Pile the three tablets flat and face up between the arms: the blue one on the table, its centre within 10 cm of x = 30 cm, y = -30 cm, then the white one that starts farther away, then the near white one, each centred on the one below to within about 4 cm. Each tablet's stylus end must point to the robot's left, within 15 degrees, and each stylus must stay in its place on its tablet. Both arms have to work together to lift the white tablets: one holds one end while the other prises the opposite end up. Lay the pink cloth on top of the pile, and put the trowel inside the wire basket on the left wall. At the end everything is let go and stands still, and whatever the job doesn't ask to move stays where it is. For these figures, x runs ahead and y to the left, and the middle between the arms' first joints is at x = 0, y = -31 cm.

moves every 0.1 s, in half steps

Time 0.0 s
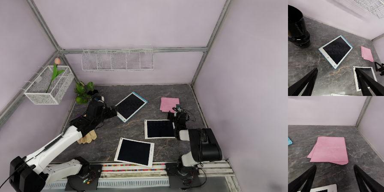C551 R563699373510539592599494492090 L442667358521560577593462503090

R498502494492498503500 L516510496494502500500
R498504488484498504500 L530518495490504502500
R494504479472496506500 L552530492479506501500
R493502475467494508500 L569530490477506500500
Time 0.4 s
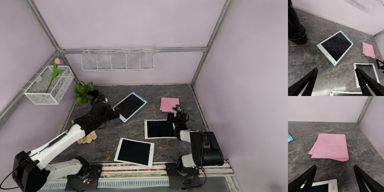C551 R562700371508544589600494493090 L445672357522565573593464503090

R494504479469496509500 L554514495483502500500
R495520470463494509500 L553518494483502500500
R493530462455494512500 L554524491479500501500
R493520469463496509500 L545518494483500500500
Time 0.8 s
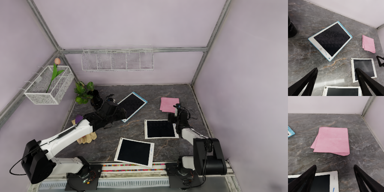C551 R561700368504559580600497497090 L457677355525574562594466503090

R491512469464494511500 L552522492479502501500
R491512463460494512500 L556526490477502500500
R493510469465496510500 L551518494480502499500
R491508465464494511500 L559526487478504499500
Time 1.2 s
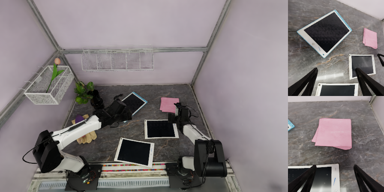C551 R561701365499572570600501500090 L466682354526581553594467504090

R489510459461494510500 L560532485475504501500
R492508467467494510500 L552522490479504501500
R491510463463494509500 L557528486477504500500
R491516457457492509500 L558532483475504501500
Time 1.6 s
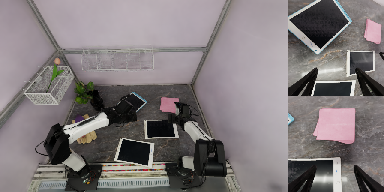C551 R560701362495580560600505501090 L473687352526586544595468504090

R491514463463494509500 L553524487478504499500
R490512461463492509500 L558532483475506501500
R490514455457492511500 L559536481472506504500
R491510463465492509500 L552526485477504502500
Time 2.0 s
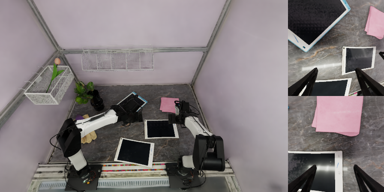C551 R559703358490589544599510502090 L485692351528591532595469504090

R489508459461492510500 L556534480475506503500
R489510451459490511500 L555538476472506504500
R491506458463492509500 L550528484475504503500
R490508455461492510500 L555536480474506503500
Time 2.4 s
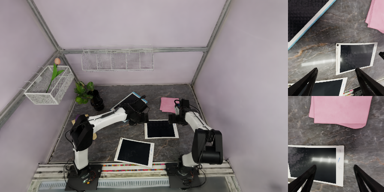C551 R559704354486595529599514502090 L494697350529594521595470504090

R489506451457490511500 L554540474470506505500
R489504457463492509500 L548532479474506505500
R490504455461492510500 L551538475472506506500
R488502449460492512500 L545538473471506508500
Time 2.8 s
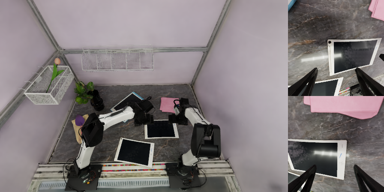C551 R558705351482597514598517503090 L503702348529595509596471504090

R490502455462492512500 L545532477474506505500
R490504461471494508500 L523530477479504506500
R492504467481494507500 L500524477486500507500
R492508473487496505500 L492522484489498506500
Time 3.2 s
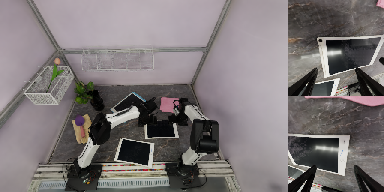C551 R558706349480598504598520503090 L508706347528596501596472504090

R494514479489496506500 L494524489493498505500
R494522479489498504500 L494532489493500505500
R494530479489498504500 L495542491496500506500
R495532481491498503500 L493546492496500506500
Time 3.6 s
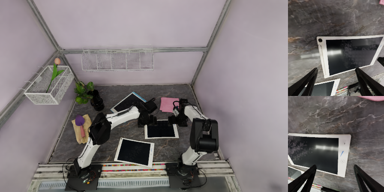C551 R557708348480598503598520503090 L508707347528596501596472504090

R494530483493498505500 L495548493496500506500
R495522485493498505500 L495540493496500506500
R495520485493498505500 L496538495495498504500
R495520487492498503500 L495538493
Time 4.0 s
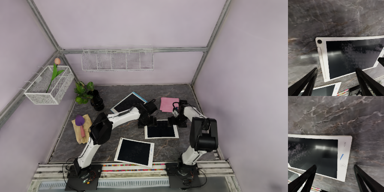C551 R557711348479598503598521503090 L508710347528596500596472504090

R496522482492498503500 L494540494496500506500
R496524482491498503500 L494542494496500506500
R496518482491498503500 L494536494496500506500
R495514485492498503500 L493530492496498506500
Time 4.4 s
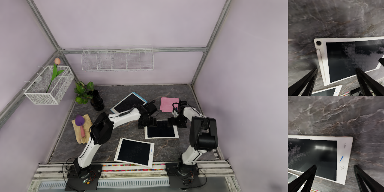C551 R557713348479598503598520503090 L508713347528596500596472504090

R495514485492498503500 L494524494498498505500
R496514482491498503500 L493522492
R496514482491498503500 L493522492496500506500
R495514481491498503500 L493520492495500504500
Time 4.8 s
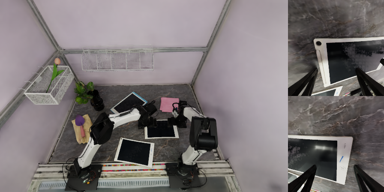C551 R557713348479598503598520503090 L508714347528596500596472504090

R496514482491498503500 L494518494
R496514482491498503500 L494514494
R496514482491498503500 L494512494
R496514482491498503500 L494512494
R496514482491498503500 L494512494
R496514482491498503500 L494512496
R496514482491498503500 L494512494
R496514482491498503500 L494512496
R496514482491498503500 L494512494
R496514482491498503500 L494512496
R496514482491498503500 L494512496
R496514482491498503500 L494512496
R491506480491498503500 L499510492
R485498476491498503500 L505506490
R477498478492498503500 L511508490
R473500478492500503500 L516508490
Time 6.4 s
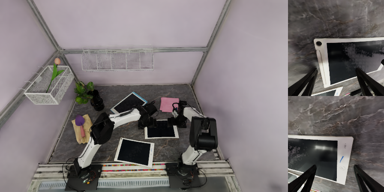C551 R557713348480598503598520503090 L508714346527596500596473505090

R464498477492500503500 L524506489
R462498478491500505500 L531506491
R468498477491502505500 L531504493
R473498478491502505500 L528504494
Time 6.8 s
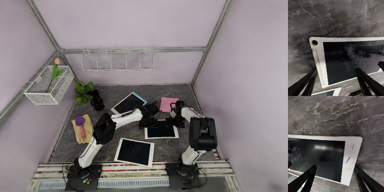C551 R554714348481598503598519503090 L510714346524597500597476505090

R475496479491500505500 L528502494
R475496477492500507500 L528502494
R475494477493498509500 L528500494
R475494477493498509500 L528500494500502494500
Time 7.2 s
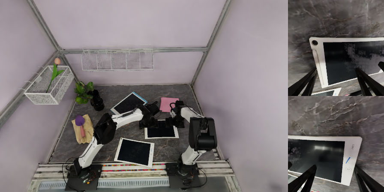C551 R554714348482598503598518503090 L510715346523597500597477506090

R475494477493498509500 L528500494500502494500
R473494478493498509500 L528500494500502494500
R475486479493498509500 L528498494499502492500
R476480481493498511500 L528496494500502487500
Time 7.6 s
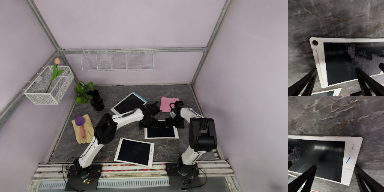C551 R553713347483598502599517502090 L510715346521598500598479506090

R477472485493498511500 L528496496499502485500
R477466489495498510500 L528494496500502483500
R476462494495498510500 L528482496500502483500
R478460497498496511500 L528470496501502485500
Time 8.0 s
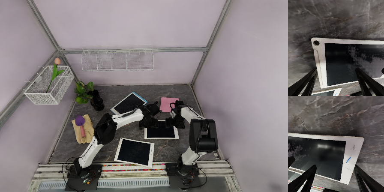C551 R553710345483599500599517501090 L510715346522598500597478506090

R478464499500496511500 L528462496499502485500
R478470499500496511500 L528456496500502487500
R479474501500498511500 L531450497500502487500
R482478504500498511500 L533450503503502484500
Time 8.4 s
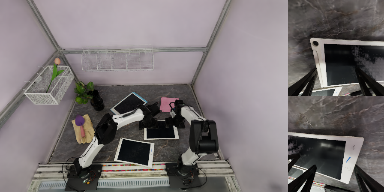C551 R552708344483598499598518502090 L509715344519598497598481506090

R486478507502498510500 L532442507505502483500
R490480508502498510500 L532436512507502483500
R493480509503498509500 L531432514509502484500
R493480509503500508500 L533438516508502482500
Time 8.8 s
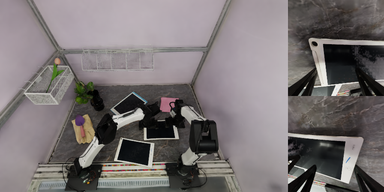C551 R552707344482598498598518502090 L508713343518598495598483507090

R494482506503500508500 L533444516510502481500
R495482508503500508500 L533448516510502481500
R495484508503500508500 L533450516510502481500
R493484509503500508500 L533450516510502481500
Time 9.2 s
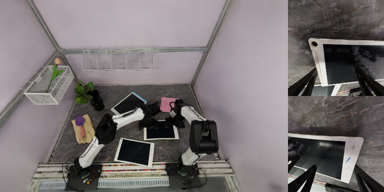C551 R552707344482598498598518502090 L508713343518598495598483507090

R493484509503500508500 L533450516510502481500
R493486509503498508500 L533452516510502481500
R493492505503498508500 L531456514508502482500
R489496500501498508500 L527462511507502485500
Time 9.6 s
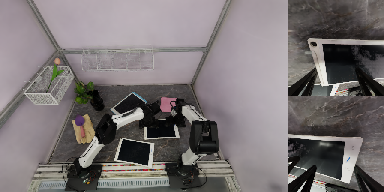C551 R553706346482598500598518502090 L509711344519598496598481506090

R487498498500498506500 L525466510507502485500
R486500497498498507500 L522468509506500487500
R486500497498498507500 L522472509506500487500
R486500497498498507500 L522474509506500487500
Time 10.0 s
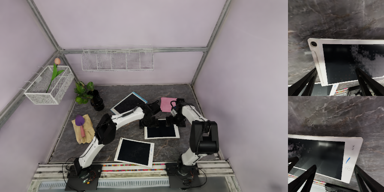C551 R553705346482598500598518502090 L510710344519598496598481506090

R486500497498498507500 L522476509506502487500
R486500497498498507500 L522476509506502487500
R486500497498498507500 L522476509506502487500
R486500497498498507500 L522476509506500487500
R486500497498498507500 L522474509506500487500
R486500497498498507500 L522476509506500487500
R486500497498498507500 L522474509506502487500
R486500497498498507500 L522476509506502487500
R486500497498498507500 L522474509506502487500
R463500486498500507500 L506476498506502487500
R441500472498500507500 L489476487506504487500
R418502455498502507500 L466480472506504487500
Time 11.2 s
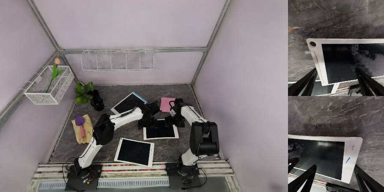C551 R550704344481598500598519503090 L506709341519598496598482506090

R410508445498506507500 L457484469505506485500
R422510454498508507500 L467490480509506484500
R424510460498512507500 L469494486510508481500
R421510465500512506500 L467496486510508481500
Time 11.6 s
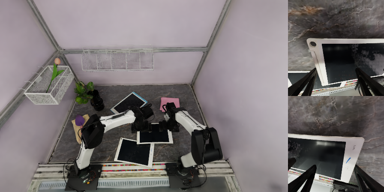C551 R538705335482598498598519503090 L495707334518598495598483504090

R425508468502512506500 L471498489508506482500
R421506471505512507500 L470496487508506482500
R419506476506514506500 L467498484508506482500
R422506486509514507500 L470500483508506482500
